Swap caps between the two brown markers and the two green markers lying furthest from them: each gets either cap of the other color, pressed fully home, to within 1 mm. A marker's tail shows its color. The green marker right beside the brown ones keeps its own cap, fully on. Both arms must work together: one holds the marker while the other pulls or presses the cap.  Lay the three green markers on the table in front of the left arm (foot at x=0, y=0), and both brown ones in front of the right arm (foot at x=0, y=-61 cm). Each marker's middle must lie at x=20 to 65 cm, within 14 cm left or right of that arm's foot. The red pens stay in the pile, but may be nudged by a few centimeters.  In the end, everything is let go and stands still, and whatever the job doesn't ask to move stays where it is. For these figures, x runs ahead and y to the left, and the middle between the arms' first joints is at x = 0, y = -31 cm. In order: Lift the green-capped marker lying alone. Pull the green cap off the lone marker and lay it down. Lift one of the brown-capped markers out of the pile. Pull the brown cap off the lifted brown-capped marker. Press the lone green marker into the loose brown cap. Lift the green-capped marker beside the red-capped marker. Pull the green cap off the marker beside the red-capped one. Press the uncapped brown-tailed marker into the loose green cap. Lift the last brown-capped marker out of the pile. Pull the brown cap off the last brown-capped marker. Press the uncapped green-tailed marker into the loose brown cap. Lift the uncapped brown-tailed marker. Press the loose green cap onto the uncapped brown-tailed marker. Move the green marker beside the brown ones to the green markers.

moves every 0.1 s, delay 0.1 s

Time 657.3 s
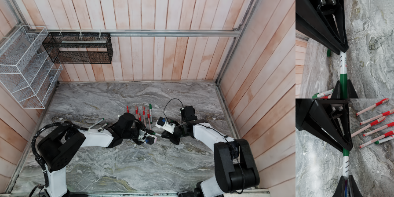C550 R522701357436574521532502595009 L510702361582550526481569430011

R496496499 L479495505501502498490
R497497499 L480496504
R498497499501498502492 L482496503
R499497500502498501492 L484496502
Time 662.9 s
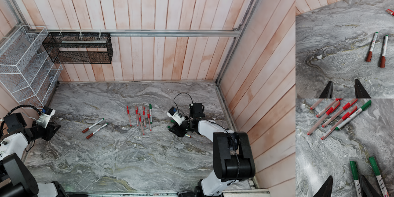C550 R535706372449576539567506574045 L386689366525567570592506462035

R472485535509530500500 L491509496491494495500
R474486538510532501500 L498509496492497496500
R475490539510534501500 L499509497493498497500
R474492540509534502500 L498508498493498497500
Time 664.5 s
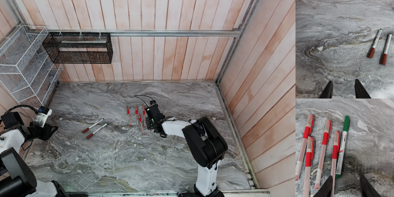C550 R511711387493577563599497515045 L383691365524572565595498467035

R491482516508506503500
R494482514508505503500
R494482514508504502500
R493481515508503503500
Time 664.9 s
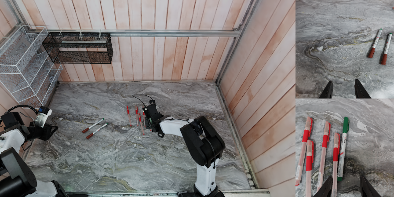C550 R511711387495578563599497511045 L383691365524572565595498467035

R492481515508502503500
R492483513508502503500
R494488509506501502500
R496493506504501501500
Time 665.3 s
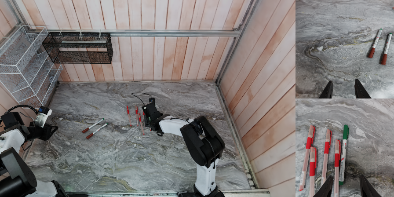C550 R510708390496575566600498509045 L383691365524572565595498467035

R498496504
R499497503
hold
hold
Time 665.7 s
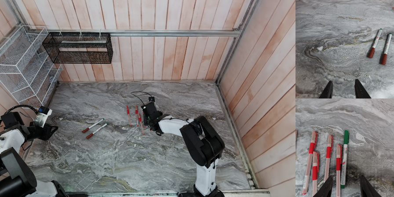C550 R509706391496572569600498508045 L383691365524572565595498467035

hold
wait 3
R500503511500500500482
R501504523500501500482
R500506535499502500490
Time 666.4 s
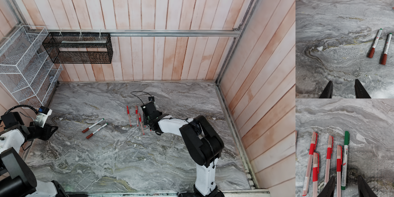C550 R508707393496572569600498508033 L383691365524572565595498467035

R502507541499503500500
R502508542
R502510539498501499500
R502515532497500499500
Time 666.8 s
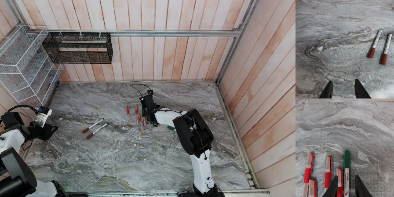C550 R507708409499570571600499502028 L383691365524572565595498467035

R502518528496500499500
R502522517496499499500
R503525509496498498500
R504525501496498499500
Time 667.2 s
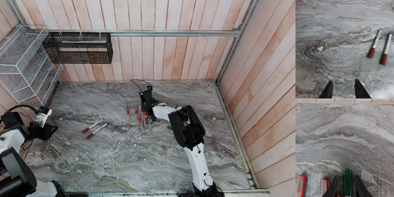C550 R506712417500571571600499500028 L383691365524572565595498467035

R503522501498497499500
R502513502
R502507501
R504507499
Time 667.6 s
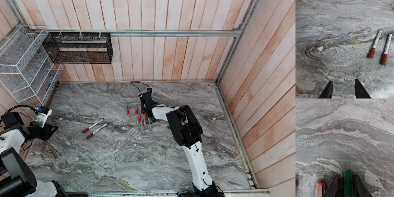C550 R506717418501571570600498501028 L383691365524572565595498467035

R504508498498498500500
R504508498497498500500
R504508498497498500500
R504506497497498500500
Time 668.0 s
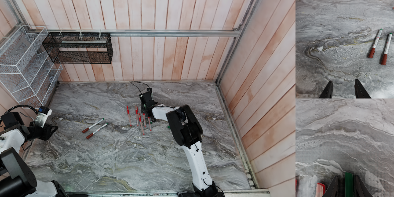C550 R506717418500571570600499501028 L383691365524572565595498467035

R503504497
R503504496498499499472
R502504496498500499472
R503504495498500499487
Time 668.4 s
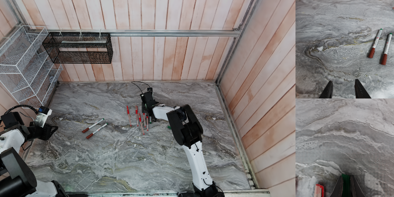C550 R507717418499571570600499503013 L383691365524572565595498467035

R503504495498500499487
R503504495498500499487
R503494495
R502484495
